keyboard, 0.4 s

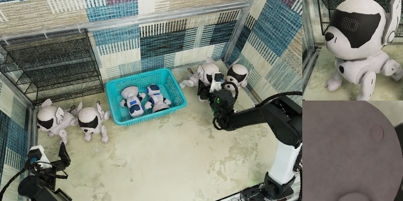R 279 692 594, -10 7 99, 99 6 9, 71. L -390 706 260, -25 10 96, 97 -2 25, 91. Camera 823, 0 82 57, 100 -1 0

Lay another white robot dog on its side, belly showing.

R> d5 f2 s19 k2 e8 j2 x40 L> z2
